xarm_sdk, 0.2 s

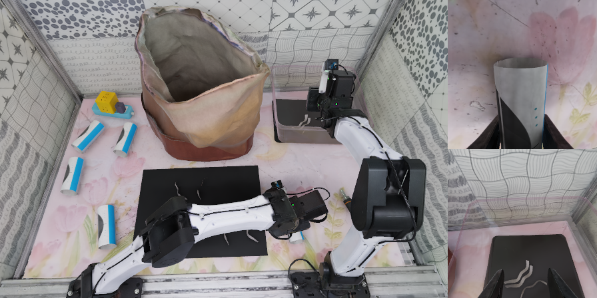R 525 -338 211, 87 -9 -49, -10 -100 0, 43. L 170 -225 35, 22 -29 -93, 13 -94 32, 41. Camera -88 -40 850, 54 1 -84, -3 -100 -3
right.set_servo_cartesian([524.9, -338.4, 211.2, 180.0, -60.5, -5.6])
right.set_gripper_position(418)
left.set_servo_cartesian([169.6, -225.1, 35.3, 161.0, -9.4, 11.3])
left.set_gripper_position(396)

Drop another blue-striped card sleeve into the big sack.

right.set_servo_cartesian([524.8, -338.4, 211.3, 180.0, -60.5, -5.6])
right.set_gripper_position(425)
left.set_servo_cartesian([165.8, -210.7, 68.5, 162.5, -10.2, 10.6])
left.set_gripper_position(383)
